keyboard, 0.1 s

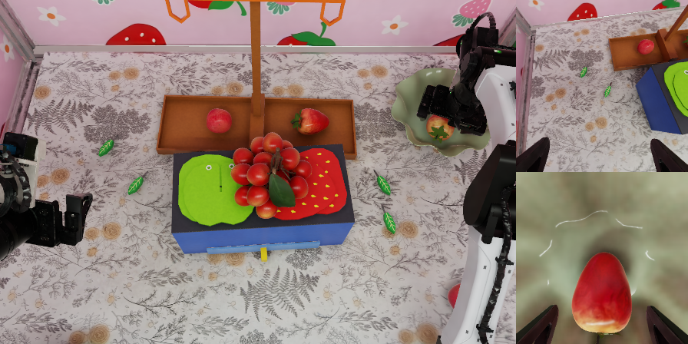R 395 813 504, 7 98 16, 93 0 -37, 85. L -310 604 250, 12 71 70, 98 1 -17, 96. Camera 867, -1 90 43, 100 1 0

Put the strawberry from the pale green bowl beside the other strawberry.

R> f4 x1
